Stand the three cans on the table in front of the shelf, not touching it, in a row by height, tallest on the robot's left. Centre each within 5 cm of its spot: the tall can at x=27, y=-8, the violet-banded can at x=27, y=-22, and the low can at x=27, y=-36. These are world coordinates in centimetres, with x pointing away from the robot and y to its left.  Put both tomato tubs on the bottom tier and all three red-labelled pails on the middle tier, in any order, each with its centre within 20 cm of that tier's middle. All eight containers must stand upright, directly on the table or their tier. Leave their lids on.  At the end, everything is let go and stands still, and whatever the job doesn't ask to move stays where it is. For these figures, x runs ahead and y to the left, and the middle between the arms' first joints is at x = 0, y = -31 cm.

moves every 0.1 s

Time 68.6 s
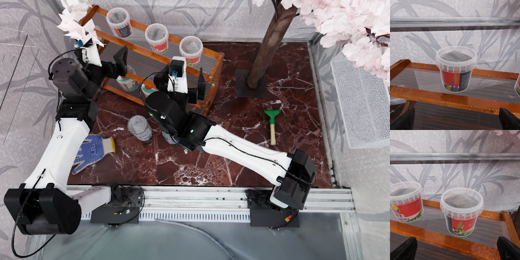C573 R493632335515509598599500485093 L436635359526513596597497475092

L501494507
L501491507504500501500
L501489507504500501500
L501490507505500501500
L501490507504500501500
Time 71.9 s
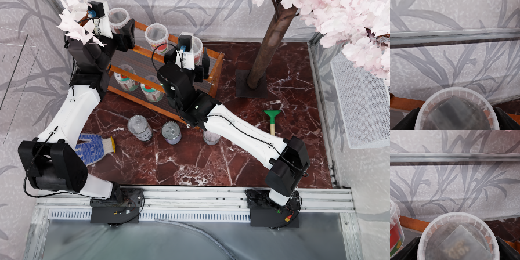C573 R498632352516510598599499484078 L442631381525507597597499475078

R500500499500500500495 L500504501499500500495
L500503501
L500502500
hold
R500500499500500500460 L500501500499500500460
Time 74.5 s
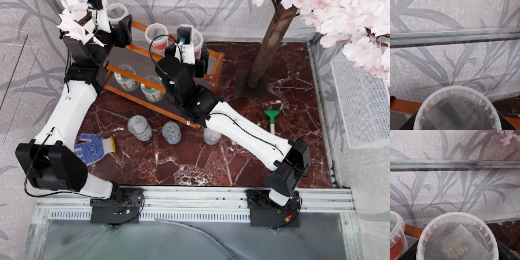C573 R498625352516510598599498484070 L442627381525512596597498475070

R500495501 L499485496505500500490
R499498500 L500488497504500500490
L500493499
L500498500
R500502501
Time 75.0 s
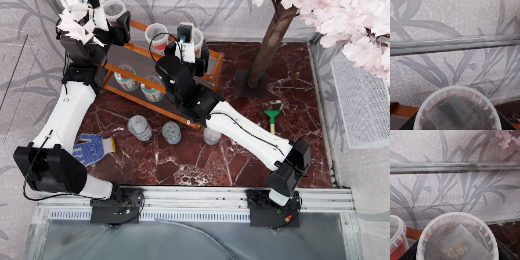C573 R498624352516510598599499484070 L442623380525508596597499475070

R500502501 L500502501
L500503501
L500503501
L500503501
L501503501
L500503501
L500503501
L500503501
L501503501
L500503501
L500503501
L500503501
L500503501
L500503501
R498500487500501500490 L495504491
R496501475499502500490 L490506482
R492501463 L485507468498501500490
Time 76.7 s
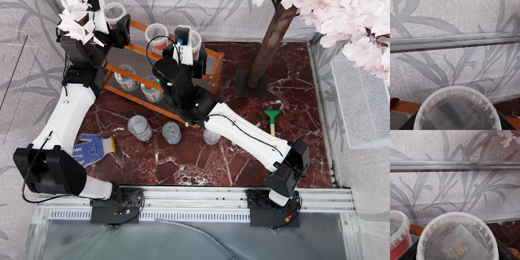C573 R495625349516511598599498485070 L441626378525510596597498475070

R491500454499503499490 L481501458
R499497464500504500490 L487494465
R502488466503504504490 L490494466
R503479466505505508490 L491500467
R504475469506504509490 L489506470
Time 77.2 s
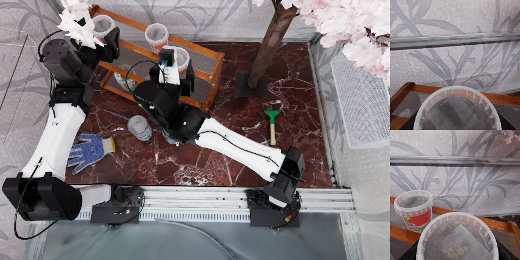C573 R487626336514511598599497486070 L435624365525508596597498475070

R500478467509501512490 L487504470503502501490
R499481467513498516490 L487503469506503502490
R504497475514496513490 L488520478506504502490
R505509482514494510490 L491529489505504502490
R506513490513493508490 L495534497504505502490
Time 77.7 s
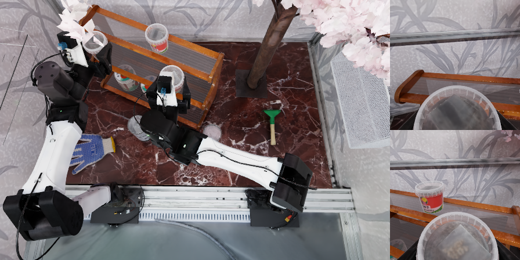C573 R484634327507502600600502493070 L429630356527504596596501473070

R502513494507494505490 L495537499503505501490
R499511496502495503490 L494537499503505501490
R497516498498497500490 L493538498503504501490
R497522498496498498490 L496528497503503501490
R494534500494500496490 L497527498502503501490
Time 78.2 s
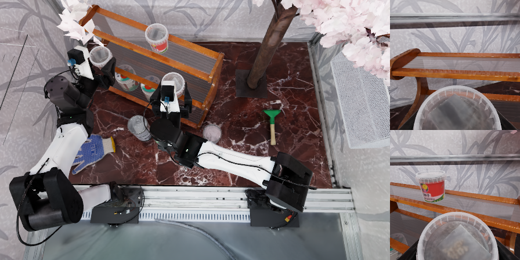C573 R484640326504501600600502496070 L426646356531504595595501469070

R491545502493502495490 L496528499501503501490
R488553503491503495490 L494537501
R491542502493503497490 L495535500498501500490
R497528512496503502490 L502526509
R502518523498503505490 L508515518499501499490
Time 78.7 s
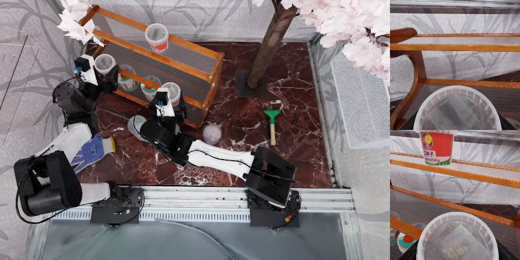C573 R480658329505509599600494495070 L425657358533506594594500467070

R502514529499502506490 L510511523
R508506537500501506490 L513508531498499499490
R511496538502500506490 L513506533497498499490
R509489531503499507490 L509505529497497499490
R507489527504499506490 L507507525497497498490
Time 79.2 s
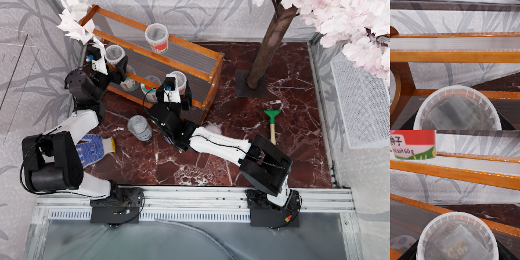C573 R485661342508511599600498492070 L431659369535506593594500465070

R505493522503499505490 L505511522497497498490
R505497520503499503490 L506510521498498498490
R505497518502499503490 L505507517
R504500511 L502507510
R501502505501500502490 L500506506
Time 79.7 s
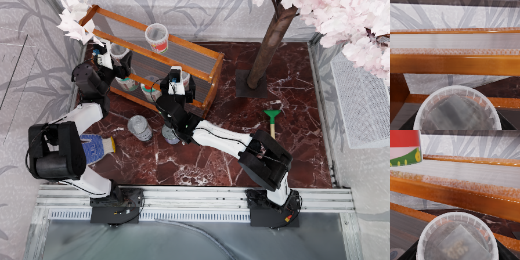C573 R487661348507510599600499493070 L433661375535507594594500465070

R500505501 L499508504
R501508500500500500490 L499509503
R501509500 L499510502
R502511499500500500490 L499510502498499498490
R503511499 L499510501
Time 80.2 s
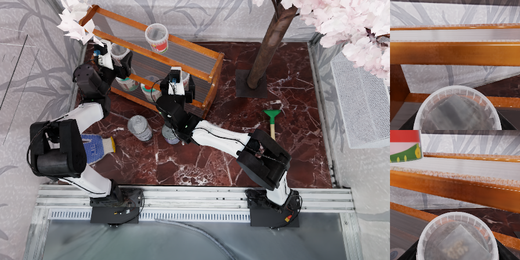C573 R487663349507510599600500493070 L433662375534506594594500466070

R503510499 L500510501498499498490
R502507500 L500509500
R502505500 L499509500
R502505500 L500508500497499498490
R502505500 L500509500497499498490
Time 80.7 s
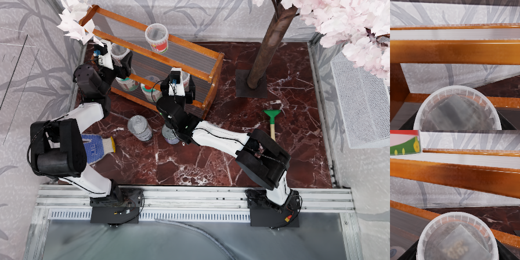C573 R487664349507510599600499493070 L433662375534506594594500466070

R502505500 L500509500497499499490
R502504500 L500508500
R501501500 L500506499
L500505499
L500504499
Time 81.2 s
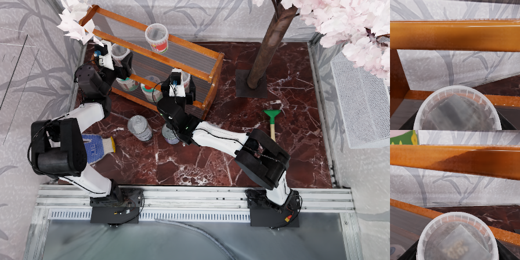C573 R487665348507510599600499493070 L433664376533507594594499467070

L500503499
L500503500
L500502500
hold
hold
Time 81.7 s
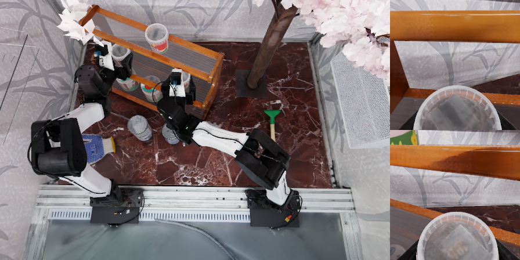C573 R487665348507510599600499493070 L433664375533508594594498467070

hold
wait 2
R501507500499501499490 L500507499499500500490
R501514500498500498490 L500515499498500500490
R501514500498500498524 L500515499498500500525
R501512499498500498524 L500512499498500500525
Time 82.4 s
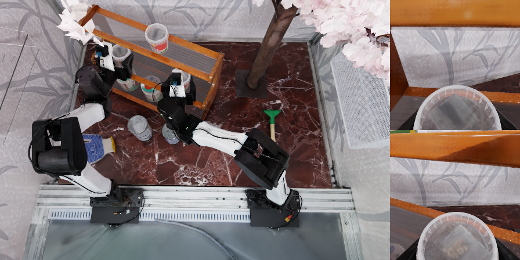C573 R488666348507510599600499493082 L433666375533509594594498467082

R501510499498500498520 L500511499497500499521
R501509499 L500507499
R500509499 L501505499
R500509499 L501505499
R501504487498501498500 L495501489498501500500
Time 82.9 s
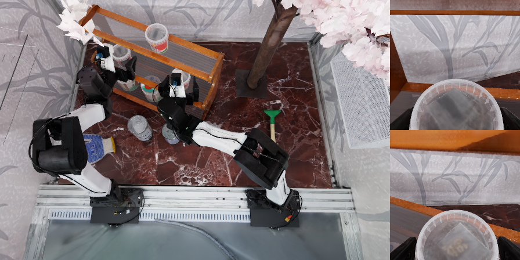C573 R488667348507511599600498493092 L433668375534510594594497467092

R501498474498502498500 L490496479
R501492463497502498500 L487492466497501501500
R499480455 L485491458495501501500
R502476464 L490488467496501501500
R511475471500500504500 L504482470497502502500
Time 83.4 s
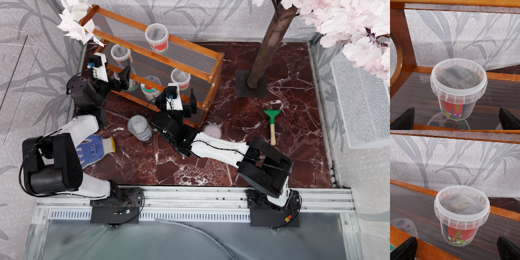C573 R486669336506515599600494495092 L429667363532515593595495468092

R518477476499498505500 L516481470497502502500
R519480480499497504500 L517484472497502502500
R525477487500496505500 L521479476
R531479492500495505500 L521479479498501501500
R539481495500494504500 L523479477497500500500
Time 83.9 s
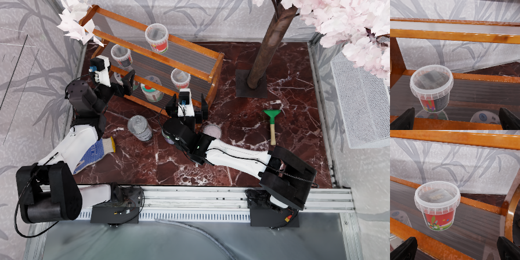C573 R496667330503518598600495498092 L437659354536516592593495465092

R540480497500494505500 L523473477499500500500
R536479495500493505500 L521470479
R532482492500492504500 L520469481500499500500
R522485492500493503500 L513474487
R523486493501493502500 L514468486502499500500
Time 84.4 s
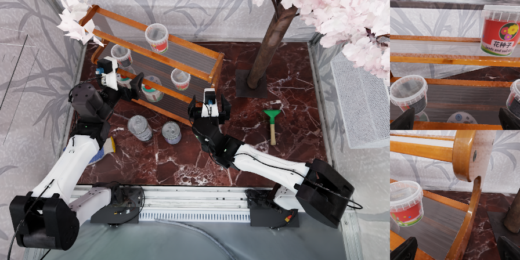C573 R512664328498521598600497503092 L447650346538517591592496462092

R526487494501492502500 L516464484
R533488493501492501500 L522459480504500500500
R525485494502493502500 L516463484504499500500
R524485494503492502500 L513463487505499499500
R527488494503491501500 L514465490505499499500
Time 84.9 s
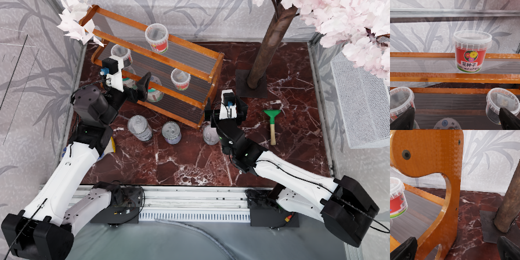C573 R526664326492522597600497509092 L456640340540514590591497460092

R533490494503491501500 L518462490506500499500
R534487494504490502500 L518464500507500498500
R532488494504489502500 L516469512507499498500
R530492494503489501500 L514477520506498498500
R527494494503489500500 L510485520504498499500
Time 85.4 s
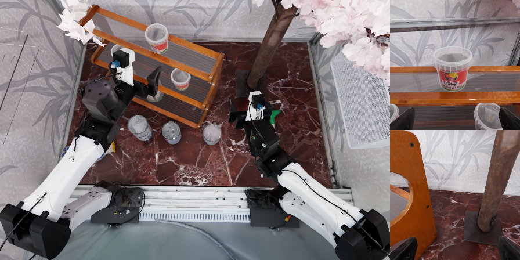C573 R545663325488520597599500512092 L465635343542512590590498457092

R522496494502489499500 L505484514505499499500
R517497494502490499500 L501480510506499499500
R511496494502491499500 L501479508507499499500
R504496494502491500500 L500479506506499499500
R502493496503493500500 L499480504506499499500
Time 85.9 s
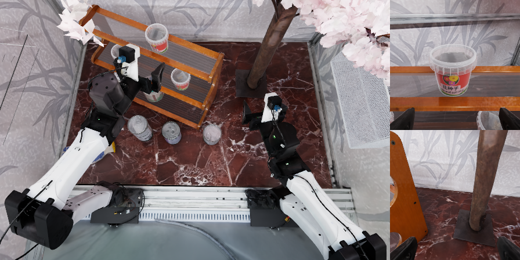C573 R555664324483519597599500517092 L466637347542513590591498458093

R502491497503495500500 L499478501506500499500
R503489498504497500500 L499478501506500499500
R504488499504498501500 L499479501506500499500
R505488499505499501500 L499479500506500499500
R505488499505499501500 L499483500505500499500
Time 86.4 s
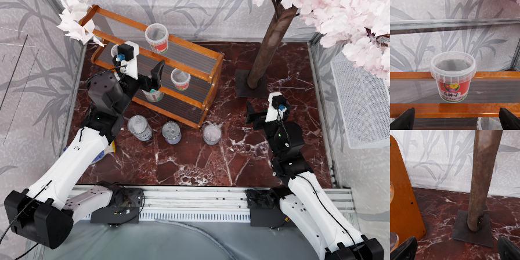C573 R557664325483519597598501518092 L467633347542510590591498458093

R505486499505499501500 L499489499503500499500
R502485499506499501500 L499493499
R500485498506498500500 L500496499
R498486498505498500500 L500497499
R498486498505498500500 L500498499
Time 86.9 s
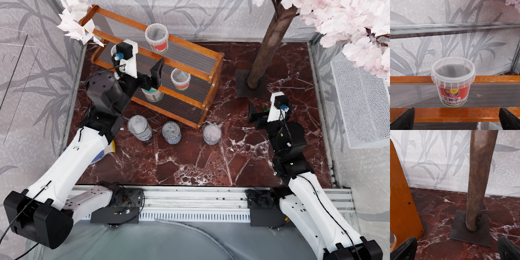C573 R559663325483519597598501517092 L467632347542509590591498458093

R498486498505498500500 L499498499
R498486498505499500500 L499498499
R498488499505499500500 L500498499
R499491500503499500500
R499494500
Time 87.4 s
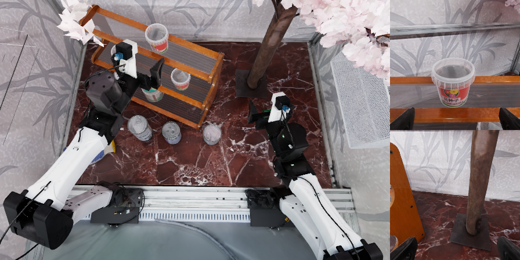C573 R558661324482515597598500518092 L466631347542508590591498458093

R499496500
R500496500
R500497501
R500497501
R500498501
R500498501
R500498501
R500498501
hold
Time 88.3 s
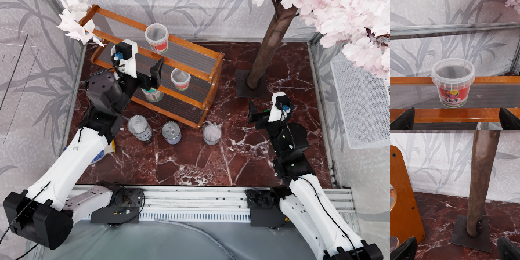C573 R558660324481514597598500519092 L466631347542508590591498458093

hold
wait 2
L501499509501500500500
L502497519
L508499531
L513506539
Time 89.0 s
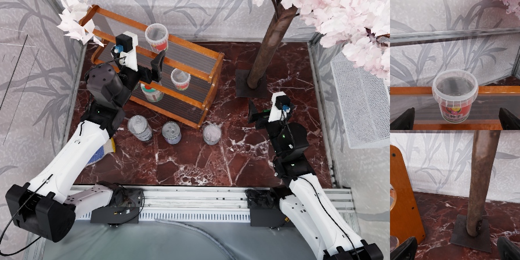C573 R558660324481515597598500519092 L468628353542505591591499458093

L516512537
L516513533
L512510525
L509508520499500501500
L505508512499500501492
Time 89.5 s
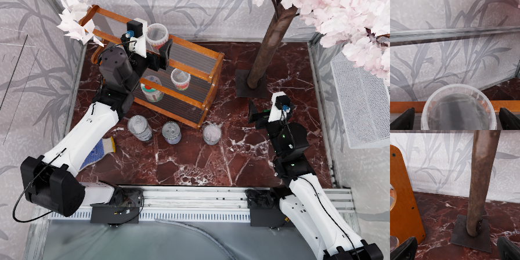C573 R558660324481515597598500519092 L472630363542506591591499458091

L503508508498500501492
L502510505498500501495
L503511505
L502513505
L502513505
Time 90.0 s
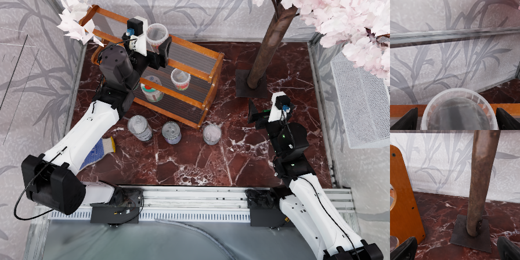C573 R558660324481515597598500519092 L473630364542506591591499458085

L502511504498500501490
L502507502499500501490
L501503500500500500495
hold
hold
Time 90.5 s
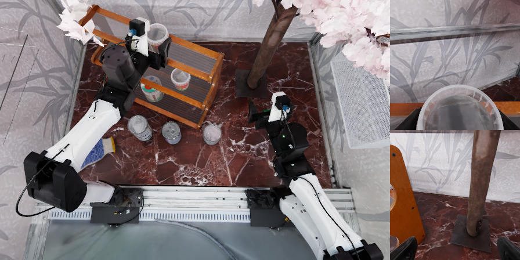C573 R558660324481515597598500519092 L473631365542508590591499458076

hold
L500502500499500500460
L500503500499500500460
L500503500499500500460
L500503500499500500460
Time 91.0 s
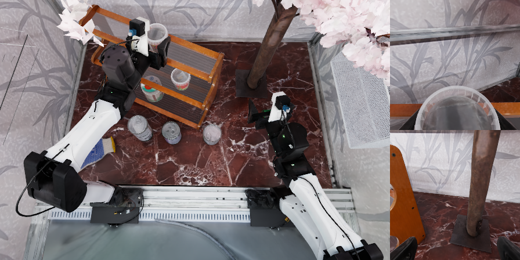C573 R558660324481515597598500519092 L473631365542507590591499458069

L500503500499500500460
L499494499498500501490
L499484497
L500478499
L500473501500500500490
L500475500
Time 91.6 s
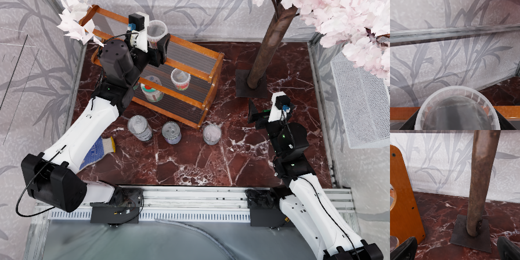C573 R558660324481515597598500519092 L473627365542510590591499458069

L500483500
L500490499
L500491499
L500489499
L500488499
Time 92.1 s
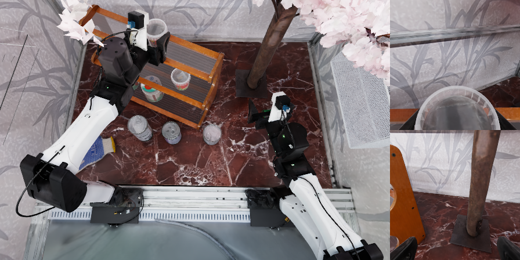C573 R558660324481515597598500519092 L473627365542511590591499458069

L500488500
L500490499
L500494499
L500498499
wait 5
L494502490
L489506480498500500490
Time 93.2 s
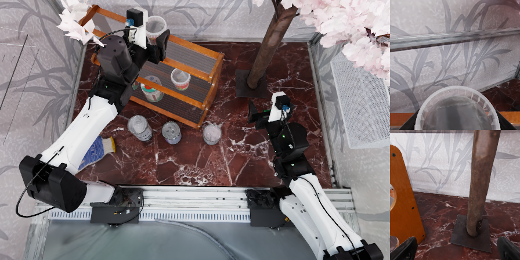C573 R558660324481515597598500519092 L473625364542509590591499458069

L483507468
L480504460
L483504469
L483504469
L484508468499501500490
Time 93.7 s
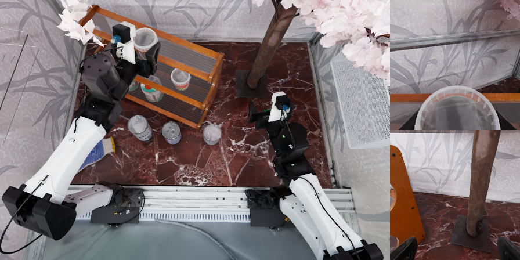C573 R558660324481515597598500519092 L467623351541507591591499459069

L487512474
L486509475502500500490
L485508477505500499490
L482525483506498499490
L481531490508498498490
